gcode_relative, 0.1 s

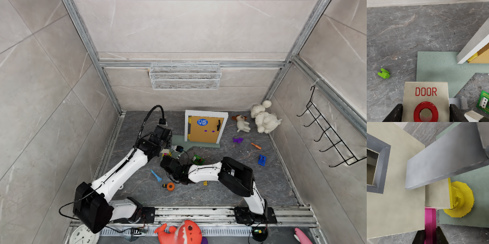R 288 167 79, 75 44 -50, -5 -71 -70, 14. L 334 166 215, 70 -5 -71, -9 -100 -1, 49. Camera -120 63 901, 64 0 -77, 0 -100 0

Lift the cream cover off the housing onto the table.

T1 G91 G1 X-2.6 Y-3.0 Z-10.5 A-1.9 B0.9 C0.3 S0.0
T2 G91 G1 X7.3 Y-2.5 Z17.0 A-1.8 B-3.6 C0.3 S6.5
